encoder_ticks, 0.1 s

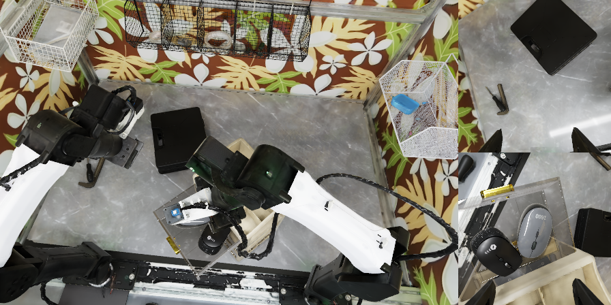R joints 66 91 111 -87 -3 -53, 123 3 300, 9 39 -92, 86 43 27, 68. L joints -27 73 94 -83 -14 1, 257 223 304, 52 2 -86, -34 -91 -23, 65. Camera -91 -46 887, 52 2 -86, 9 -100 3
2802,3085,3312,1062,2010,1446,68,1744,2883,3123,1108,1885,2061,65

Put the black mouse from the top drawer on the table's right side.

2823,3105,3301,1030,1996,1403,69,1800,2947,3181,1107,1952,2131,66
